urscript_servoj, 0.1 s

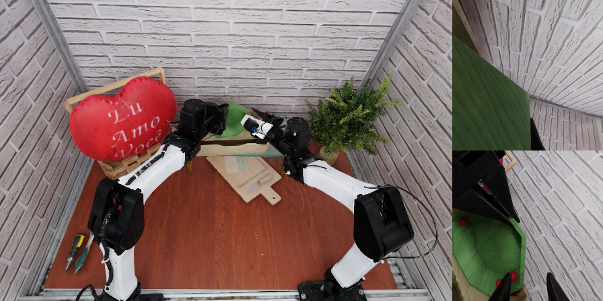R joints 20 94 65 31 -14 -52, 480 -87 314, 83 56 1, 33 -51 79, 36. L joints -28 110 93 10 8 -103, 518 -3 318, 80 -59 -13, 25 13 96, 6. Camera -129 61 883, 63 -7 -77, -7 -100 4
servoj([0.3575, 1.6444, 1.1392, 0.5359, -0.2381, -0.9155]) # right
rq_move(157) # right
servoj([-0.4969, 1.9169, 1.6164, 0.1798, 0.1354, -1.8018]) # left
rq_move(239) # left

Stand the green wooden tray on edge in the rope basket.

servoj([0.3591, 1.6435, 1.1453, 0.5349, -0.2264, -0.9216]) # right
rq_move(160) # right
servoj([-0.4950, 1.9123, 1.6308, 0.2007, 0.1362, -1.8035]) # left
rq_move(255) # left
